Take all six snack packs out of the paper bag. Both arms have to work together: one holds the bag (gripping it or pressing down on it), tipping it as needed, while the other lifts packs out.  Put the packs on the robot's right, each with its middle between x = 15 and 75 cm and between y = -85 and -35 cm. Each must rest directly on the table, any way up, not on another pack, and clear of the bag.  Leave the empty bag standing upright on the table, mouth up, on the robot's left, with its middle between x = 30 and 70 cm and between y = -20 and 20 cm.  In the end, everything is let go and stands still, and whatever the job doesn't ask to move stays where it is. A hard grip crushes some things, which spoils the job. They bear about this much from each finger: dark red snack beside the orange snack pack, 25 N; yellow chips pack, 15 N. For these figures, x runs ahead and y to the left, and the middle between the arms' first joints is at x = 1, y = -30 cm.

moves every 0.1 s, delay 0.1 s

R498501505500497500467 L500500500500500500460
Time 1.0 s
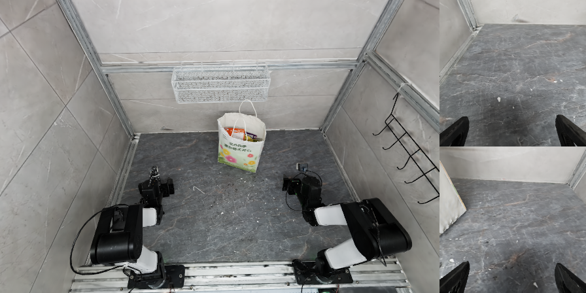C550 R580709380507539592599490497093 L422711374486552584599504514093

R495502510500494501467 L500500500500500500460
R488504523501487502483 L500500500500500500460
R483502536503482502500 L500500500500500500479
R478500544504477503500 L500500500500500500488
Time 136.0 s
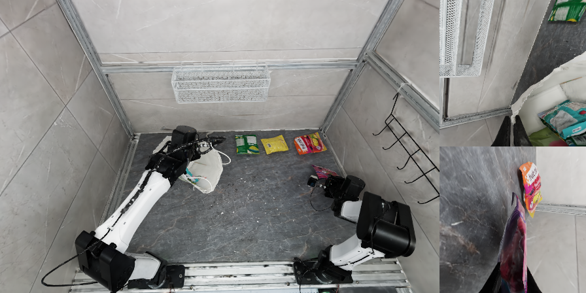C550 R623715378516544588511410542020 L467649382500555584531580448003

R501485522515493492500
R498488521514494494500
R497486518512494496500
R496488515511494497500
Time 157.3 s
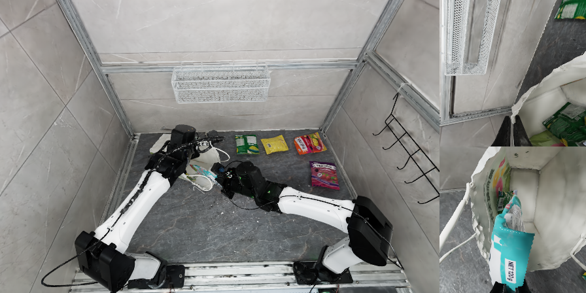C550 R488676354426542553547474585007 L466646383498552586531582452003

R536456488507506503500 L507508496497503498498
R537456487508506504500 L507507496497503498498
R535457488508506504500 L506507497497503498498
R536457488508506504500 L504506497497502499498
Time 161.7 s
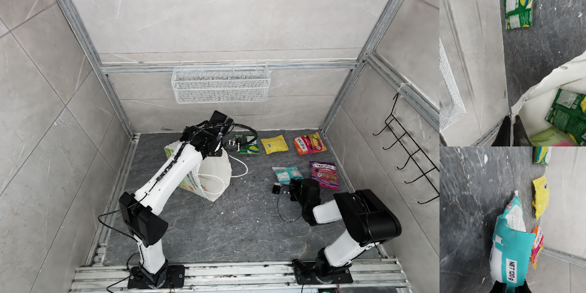C550 R581720379496544590500410544007 L489654384497577564497564423003

R519492509509509495500 L499498498
R519494507508509496500 L499498499
R519496506507508496500 L500498499
R520497504505508496500
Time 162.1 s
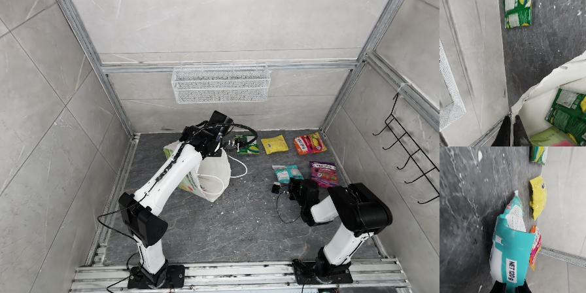C550 R581721381497540591500409541007 L489654383497577564496564423003

R520498503504508495500
R520500502503508495500
R519500501503508495500
R519499501502508495500
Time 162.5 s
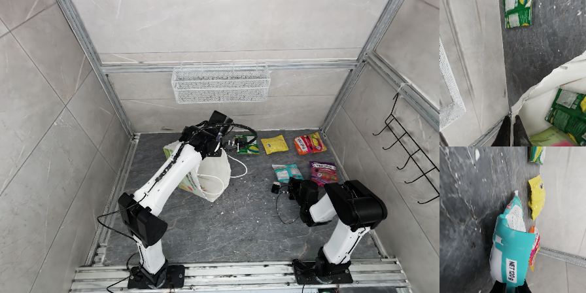C550 R581722381497538592501408538007 L489654383497577564496564423003

R519498500502508495500
R520498499501509495500
R520498499501509496500
R519498499501509496500
R519498499501508496500
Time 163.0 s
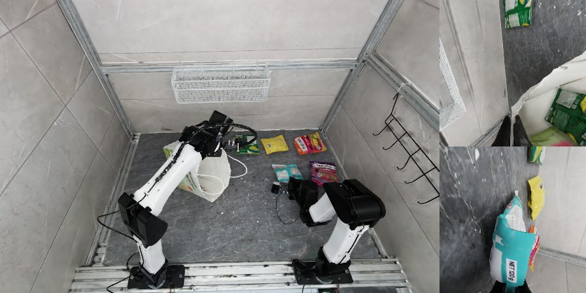C550 R581722382497538593501407538007 L489654383497577564496564423003

R517499499501507496500
R512499499501506497500
R506499500501503498500
R502499500
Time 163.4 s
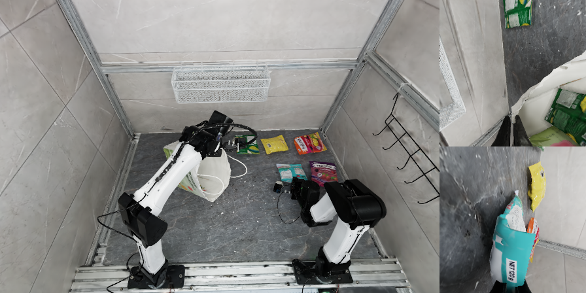C550 R585722382504537593500407537007 L489654383497577564496564423003

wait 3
R498499501
R498499501
R498499501
R498499501
R498499501
R498499501
R498500501500499501540
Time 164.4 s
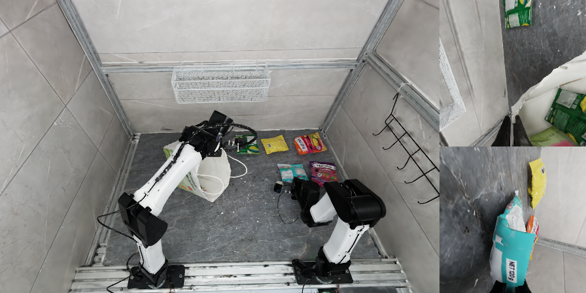C550 R586722382506537593499407537007 L489654383497577564496564423003

R498500501500499500540
R498499502501499501528
R498498503503500501500
R498499501502500501500
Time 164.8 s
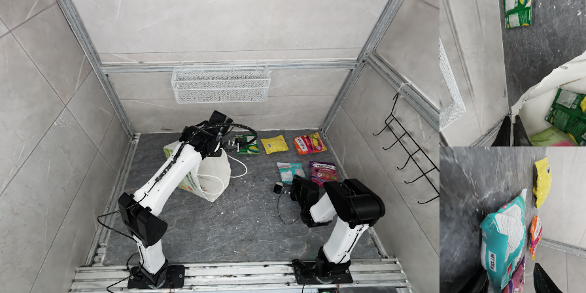C550 R586724381506539592499408540048 L489654383497577564496564423003

R498498499501500501500
R498494490496500502500
R497495481491500502500
R496494470484500503500
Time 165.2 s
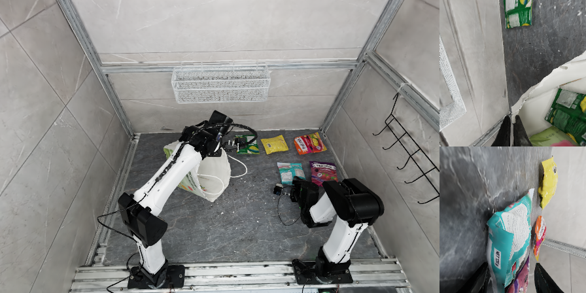C550 R586725379506542590498410543049 L489654383497577564496564423003

R495499462478500504500
R489502457475500508500
R484506453473500511500
R475498457476500517500
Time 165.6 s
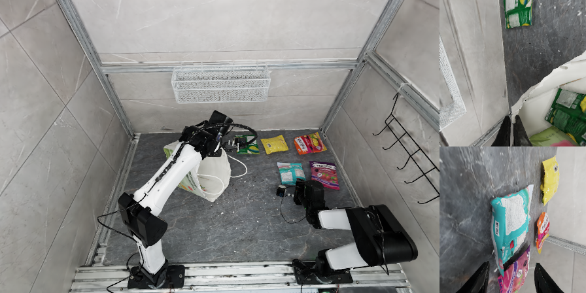C550 R586719370505554584501416554049 L489654383497577564496564423003

R469487461481501522500
R464478464485502526500
R462474464486502528500
R461472465487503529500
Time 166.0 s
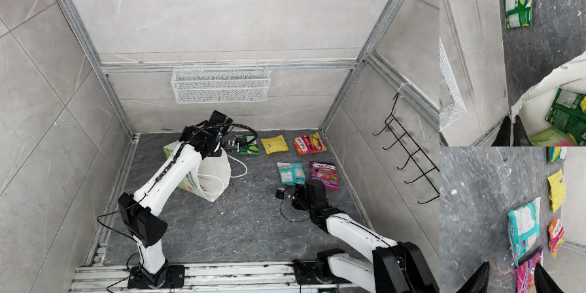C550 R577712360494564576515425564049 L489654383497577564496564423003

R461469465488503529500
R461467466488504530500
R462465467489504530500
R462464469489504530500
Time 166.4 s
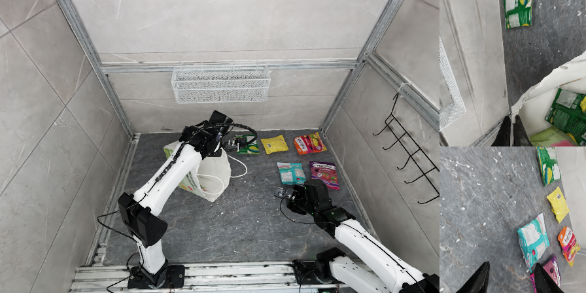C550 R564701350476567571536439570049 L489654383497577564496564423003

R462463470490504530500
R462464474490505531500
R463465477491505531500
R463466480492505531500
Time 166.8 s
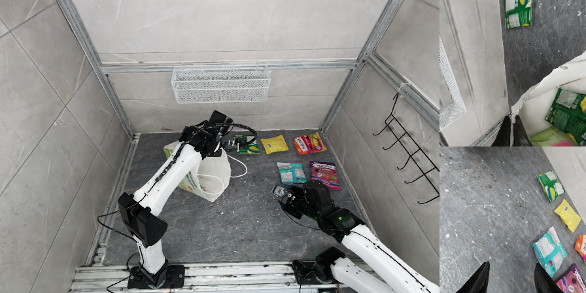C550 R554692343462565566550454573049 L489654383497577564496564423003

R463464483493505531500
R463461485494505532500
R462457487495506533500
R462453489496506533500
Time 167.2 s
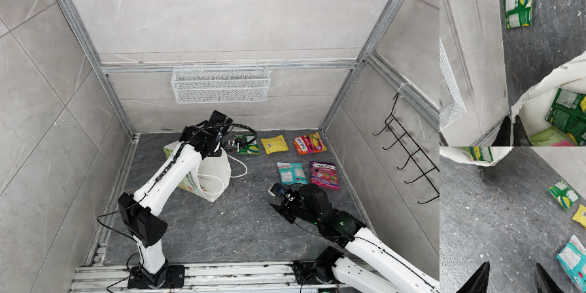C550 R542686336447559561562477575049 L489654383497577564496564423003

R462450490497506534500
R463450495497507533500
R462451498498508532500
R460459508499507527500
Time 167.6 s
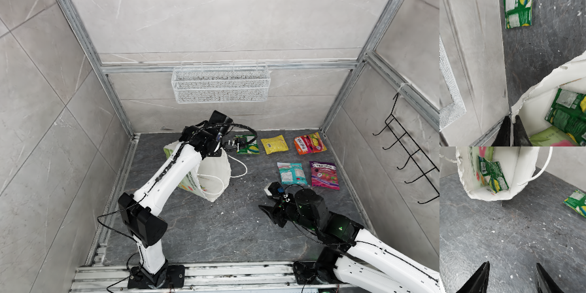C550 R531678332436550559566496575049 L489654383497577564496564423003

R457466516500507522500
R463472520501506517500
R466471520503505514500
R471468519505504513500
